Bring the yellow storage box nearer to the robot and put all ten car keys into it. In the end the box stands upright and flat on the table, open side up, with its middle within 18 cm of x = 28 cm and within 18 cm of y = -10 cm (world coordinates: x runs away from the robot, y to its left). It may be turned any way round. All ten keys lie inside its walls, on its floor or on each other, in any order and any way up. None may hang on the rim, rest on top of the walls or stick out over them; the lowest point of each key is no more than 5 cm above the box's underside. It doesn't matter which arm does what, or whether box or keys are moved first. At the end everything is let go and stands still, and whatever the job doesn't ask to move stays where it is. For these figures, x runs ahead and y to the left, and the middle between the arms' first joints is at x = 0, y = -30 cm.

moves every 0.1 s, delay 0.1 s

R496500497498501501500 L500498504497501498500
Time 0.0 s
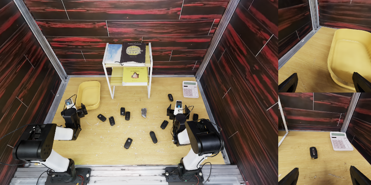C552 R561695379519515597598487482091 L389701379463531588592500539090

R492500495497501501500 L499496508494502497500
R475500482490504504500 L497496525480506490500
R459498471485507507500 L494495539469510484500
R446500459478510509500 L494501548454514479470
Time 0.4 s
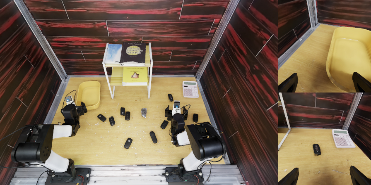C552 R555695377517520596598488485091 L388699384466539586593500537090

R448508453471516509500 L499519543442519476470
R452520446464519508500 L506545530431522476469
R453527437460521506500 L508554520425523476484
R447523429459521507490 L508543506435520480491
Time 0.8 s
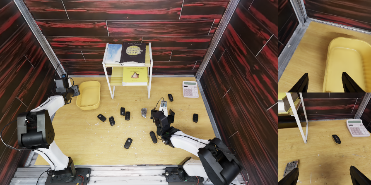C552 R532692368514540590599498485091 L383693407484569571596495527051

R441517424459520507490 L508530494447517484500
R439518420459521508488 L510523477460512488500
R440520418459521509493 L511521462470508491500
R444530419459520509494 L511519456478505493500
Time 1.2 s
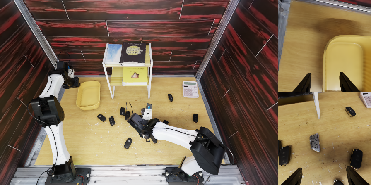C552 R502697350513573568598504478075 L383699414502593538598492516046

R454537424461520508500 L507511471486503495500
R462537434466517507500 L503506484492502497500
R459532442470515508500 L501504489494502498500
R470521457478511507500 L500502493496501499500
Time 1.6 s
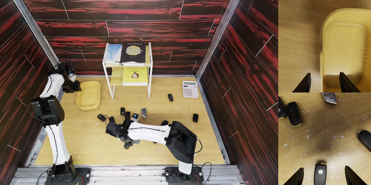C552 R486707332511591540594504466073 L385701408505596529598490515046

R480512470484508504500 L499502497
R495504483491506501500 L499503499
R500500491495504499500 L500503501
R504499494497502497500 L500502502
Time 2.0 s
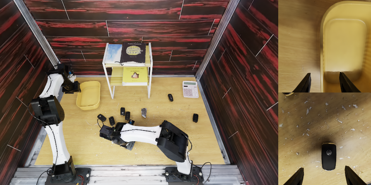C552 R478712324506597525591505458073 L385702406506596526598490514046

R505499495498501496500
R505499497499501496500 L500499501
R506499497499500496500 L500498501
R505499497499500496500 L500498501
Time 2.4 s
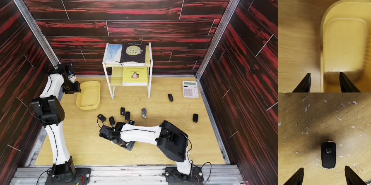C552 R478712323506597524590505457073 L385702406507597525598490514046

R504499498 L500498501
R502500499 L500498501
L500498501
L500499501
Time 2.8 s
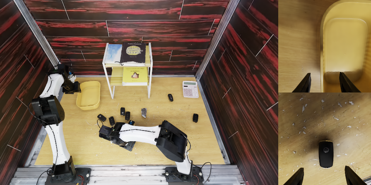C552 R479712322509597523590501457073 L385702406506596525598490514046

hold
hold
hold
hold
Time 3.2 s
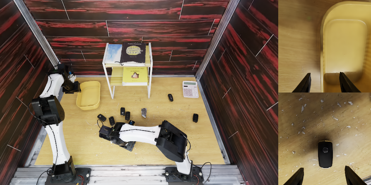C552 R479712322509597523590501457073 L385702407506596526598490514046

hold
R502504504501499501484 L500504502
R503508507501497501484 L500509506
R503522507501497501491 L499523506
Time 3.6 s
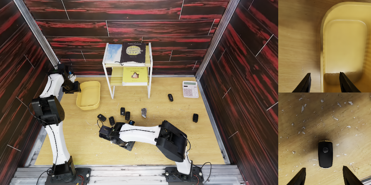C552 R479713322509597523591502458058 L385702407506596527598490514046

R502533505501497500500 L499538506
R501531506 L500541504
R499526506 L500537503
R498513506 L500522505
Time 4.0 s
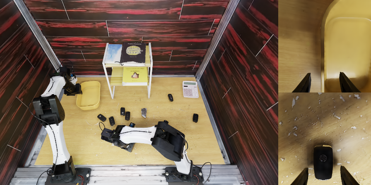C552 R480721322510597523591500459058 L385711407507596526598490514046

R498506506502499502500 L500513505
R500503505 L500509503
R502503505 L500509501
R503503504 L501510499
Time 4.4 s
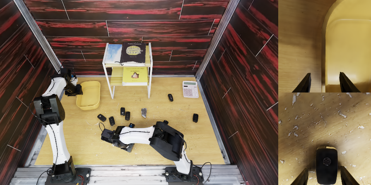C552 R479722323508597523591502459058 L385711409506596528598490514046

R504503504 L501510499
R504503503 L501510499
R503502502 L501509498
R500500502 L501505498
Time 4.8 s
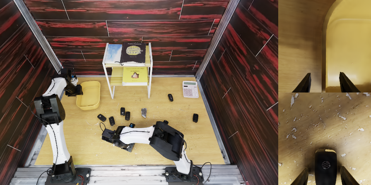C552 R480723324509597524592502460058 L385714409506596527598490514046

hold
hold
hold
hold
R500499500500500501463 L500499500501500500460
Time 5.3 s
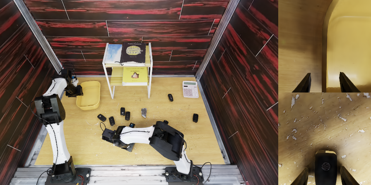C552 R480723324509597524592502460058 L385714409506596526598489514046

R500500500500500501463 L500499500501500500460
R500495500500500500480 L500499500501500500474
R500491499500500500488 L500497501501500500495
R509472497500496500488 L500492501501500500495
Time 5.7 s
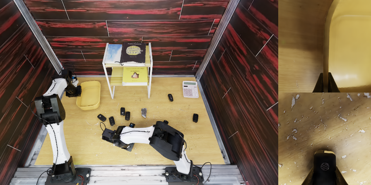C552 R480723324508597524592502460033 L385715408506596526598490515005

R518453495500492500488 L500488501
R541436490500480501490 L503470493501504500496
R561430485500471501490 L507452485501508500496
R576449480500464498490 L520441463502518500496
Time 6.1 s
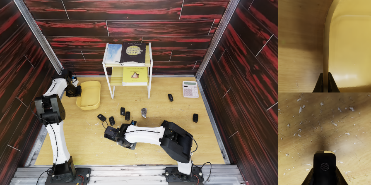C552 R486712323504597526595504470033 L385714408506597525598490514005

R574469479500462497490 L531434444503528500496
R552489482499468496490 L544445431504537499496
R531498487498476496490 L553461431505543498496
R509499493497484498490 L559479435504546498496
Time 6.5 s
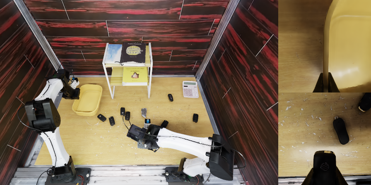C552 R509701318498596528600502499033 L392701390510597521599491492005

R501500495497491500490 L561490438503546498496
R499498495498495502490 L563491444504546497496
R498498495498497502490 L564488447505545496496
R498498495498498502490 L567489450506545496496
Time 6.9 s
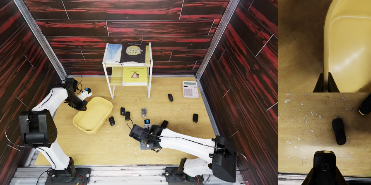C552 R510701318498596527600499509033 L413700366519598511583490445005

R498497496498499503490 L570492451505544495496
R498497496499499503490 L573503453504544495496
R499498497 L575512455502543495496
R500499498 L575519460502540495496
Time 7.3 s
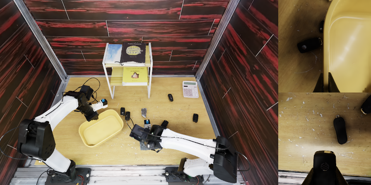C552 R510700317496597526599501510033 L433702353523597504554491417005

L574521464502538495496
L559522476502529495496
L543524485500520495496
L523518494499511496496
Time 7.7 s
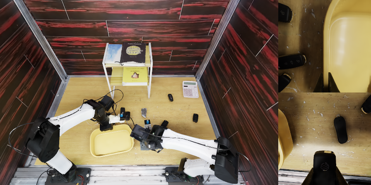C552 R510700317495597525599502510033 L456711341523597496516492402005

L512509499500505496496
L508503500500503497496
L504502499500503498496
L503501499
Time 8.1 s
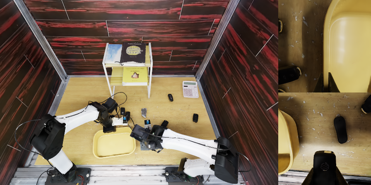C552 R510700317495597525599502510033 L458713341525597495514491401005

L502501498
L502501498
L502501498
L502501498
L501501499
hold
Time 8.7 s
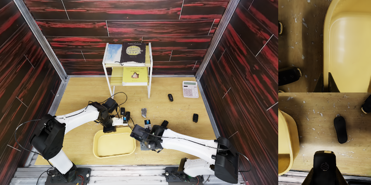C552 R510700317495597525599502510033 L459713341526596495513491401005

hold
hold
hold
hold
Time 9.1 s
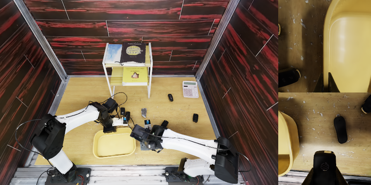C552 R510700317495597525599502510033 L459713341526596494511490401005

hold
L500500501500499500538
L500500501500499500538
L499499500500499500526
L499498500
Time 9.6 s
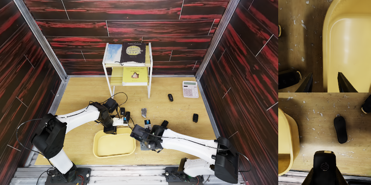C552 R510700317495597525599502510033 L459714341527596494511491401041

L499493499
L499487499
L496472501500493500500
L495456504501488500500
L490454512502473499500
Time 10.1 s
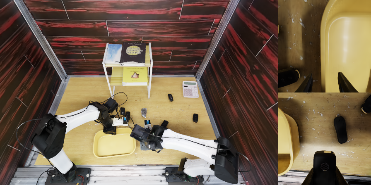C552 R510700317495597525599502510033 L459711341526596493513490401041

L484460517503460499500
R494500501 L476477520501448501500
R488500502 L473488522500441501500
R463499504 L473495523500437501500
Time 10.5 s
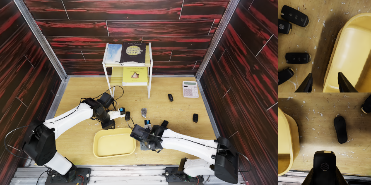C552 R510701317497597525599501510033 L454702346526596506550492414041

R438496506 L473496525501435501500
R416494509501501503490 L474493529503433501511
R409495510501502504490 L473491531504433501511
R421510509501503503490 L472491531505432501514
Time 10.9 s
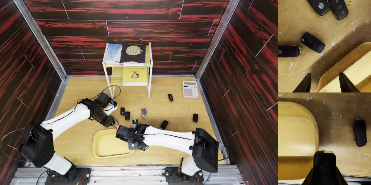C552 R488702319497597524599500513033 L447703350515597517590494457051

R435524506501503502490 L471491532505432502509
R463543503501503501490 L472495534504432502514
R479553502 L471500532503432503509
R488542502501502503490 L469513528502432503508
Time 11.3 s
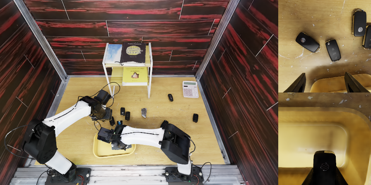C552 R473713320498597524599499511033 L442703359500597524598495517068

R491530502501501503490 L468523525501433504500
R490515502502501504490 L471532520501443503500
R491507502502501503490 L476535518502453503500
R494504501 L484532513504468503500
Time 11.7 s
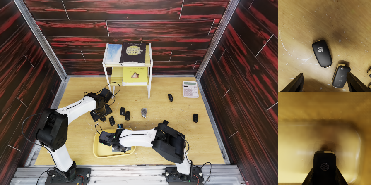C552 R472720320497597525599501511033 L436712364487598517579500562071

R497504500 L490531511505480502500
R498504499 L492522508505488502500
R498504499 L492515505504492502500
R498504499 L492506506504494502500
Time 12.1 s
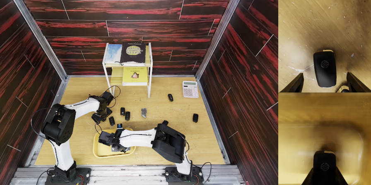C552 R471720320496597525599501510033 L435722365484598515566499575071

R498502500 L492502505503495503500
R498499500 L491501503502496503500
R498498501 L490501502501496504500
R498497501 L490501501501496504500
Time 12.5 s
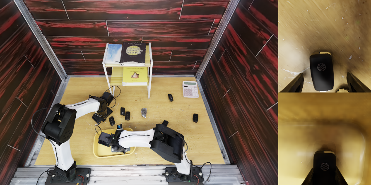C552 R472722320497597525600500510033 L435723367485597517565497576071

R498497501 L490501500500496504500
R498498501 L491501500500497503500
R498498500 L494501499500498502500
L496501499
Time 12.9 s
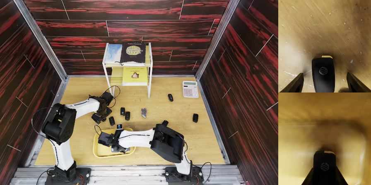C552 R471721320497597525600501510033 L433723367482597518563497578071

L498500498
hold
hold
hold
R501499500500500500514 L500500499499500500460
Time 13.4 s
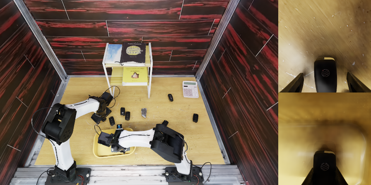C552 R471721320496597526600501510033 L433723367481597518563498578071

R501499500500500500514 L501500499499500500460
R501495500500500500511 L501500499500500500467
R501491500 L501500500500500500486
R501473500 L501496500500500500487
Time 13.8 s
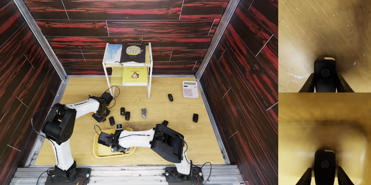C552 R471721320496597526599501510046 L432723367481597517563498578033

R502457500 L501491500500500500487
R515440502499498500500 L504471491500504500490
R528431504499497500500 L508451482500508500490
R555443509499493499500 L518431462502519499490
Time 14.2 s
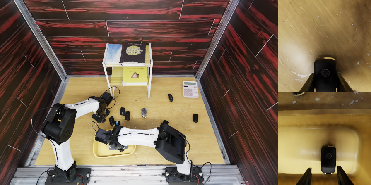C552 R470707321494596527599504511046 L431721364479597514563502578033

R573460515499490497500 L528418445503529498490
R587484517498487495512 L533433427502536498490
R589499515497484495512 L530457414499539501490
R582516514497482496515 L526489410496539503490
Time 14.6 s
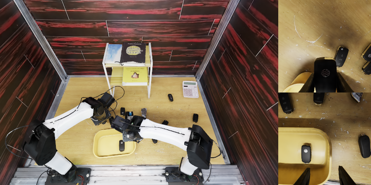C552 R491696328493596528599503514054 L441699349488596526581495558033

R575525514497480498509 L526505414496539503490
R553542512498481500508 L522527432498532502490
R535554510499482502500 L520541448500525499490
R511558506500484504500 L516553473501515497490
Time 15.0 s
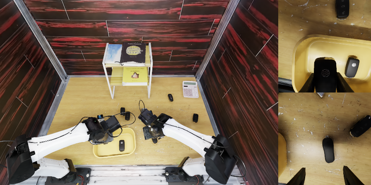C552 R520707332497597523597497523069 L448705318492597523598504518033

R497555506502488506500 L516554492503507494490
R488538508503491507500 L519538505504502492490
R487525508503494507500 L521524508504501491490
R489510508503496506500 L522507509505501491490
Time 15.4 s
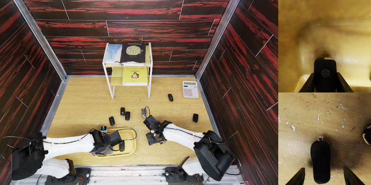C552 R521722332495597522595498532069 L448721315491597522599506513033

R492505505502497505500 L518500507504501492490
R496505500500498504500 L513499505503501494490
R498506498499498503500 L509499503502501496490
R500506496498498502500 L507499502501501497490
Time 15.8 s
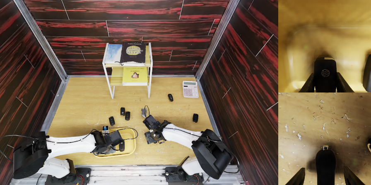C552 R519721335492596525595499533069 L450722316496597525599501513033

R500506495498498502500 L506499501501501497490
R501505496 L505499501
R500503498 L504499500
L502499500
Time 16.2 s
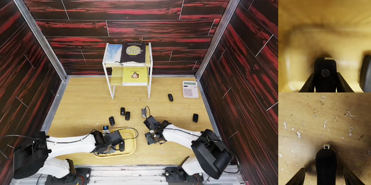C552 R520723334490597523594501534069 L452722317497597526599499513033

hold
hold
hold
hold
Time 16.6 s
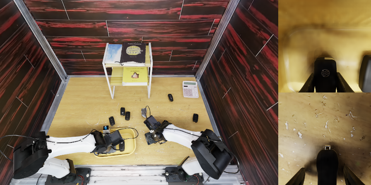C552 R519723334489597523594502534069 L452722317498597526599499513033

hold
hold
hold
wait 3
R500500500500500499460 L500500499500501501514
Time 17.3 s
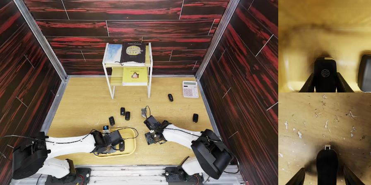C552 R519723334489597523594502534069 L452721317498597526599498513033

R500501500500500499460 L500500499500501501513
R500501500500500500469 L500496500500501501511
R500501500500500500489 L499493500
R500497500500500500490 L499475507500499500500
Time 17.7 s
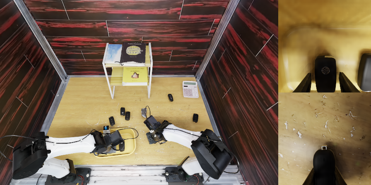C552 R519723334489597523594502534031 L452721316498597526599499512045

R500493500500500500490 L500459514500498500500
R493475498500502500490 L501442536501495500500
R486457497 L497436552500493501500
R462436496501507501490 L491450565498491503508
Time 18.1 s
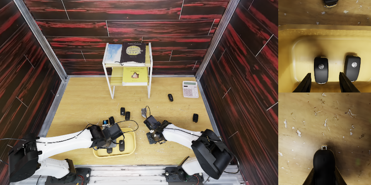C552 R519721333491597522594501534031 L454708324501596528599495516045

R444426493501511501490 L489467569496492505508
R432440487499516500490 L489500567494493506514
R434463483496520497490 L492519566495494505511
R444492482495522494490 L496542552496496503512
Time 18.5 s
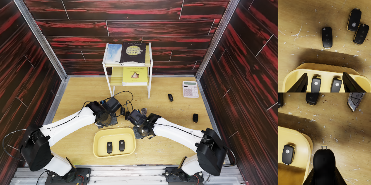C552 R492698332486596525595506530031 L450699350494596526595498530062

R450505485497522495490 L502554543499497501507
R467506492499518497490 L506556528
R480502497501514499490 L506557519
R493496501502510500490 L504542513502500498500
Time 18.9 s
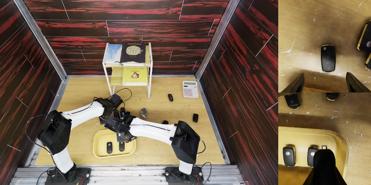C552 R478702327494597523599502516031 L450716358490597522595502531068

R498493502502507500490 L504528513503499497500
R499494503502504499490 L504513513503499497500
R499495502502503499490 L502508510502499498500
R499495502 L500507506
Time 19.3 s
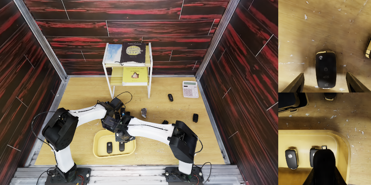C552 R478702327495597523599502511031 L451721360493597525595499531068

R499495502 L498508504
R499496501 L498508503
R499498500 L497508503
L497507502
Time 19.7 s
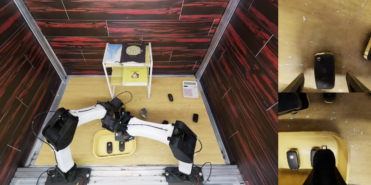C552 R477700328495597525599502510031 L451721360493597525595499531068

L499504502
hold
hold
hold
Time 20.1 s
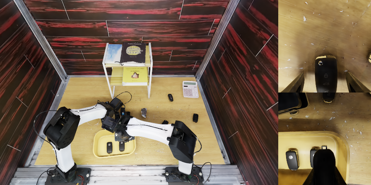C552 R478700328496597525600501510031 L450723361492597524595499532068

hold
hold
R500506500 L500500500501500500460
R499512501500499500490 L500500500501500500460
